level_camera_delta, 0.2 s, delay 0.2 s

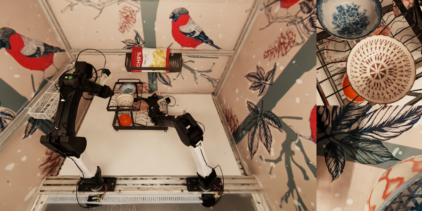R -18 668 678, 6 3 100, 24 97 -5, 5. L -267 518 535, 38 77 51, 88 -13 -46, 18. Camera 861, 1 76 65, 100 -1 0

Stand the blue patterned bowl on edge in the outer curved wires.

R497553505499500499495 L500500500500500500500
